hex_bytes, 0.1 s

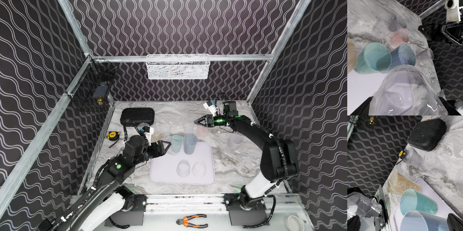R 134 657 488, -94 31 14, 34 77 53, 93. L -51 644 337, 69 44 58, 64 -74 -21, 71. Camera 881, -1 77 63, 100 1 0

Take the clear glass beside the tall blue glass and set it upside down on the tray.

81784F8287C87837380007A67B67D588E7EC8B54A8
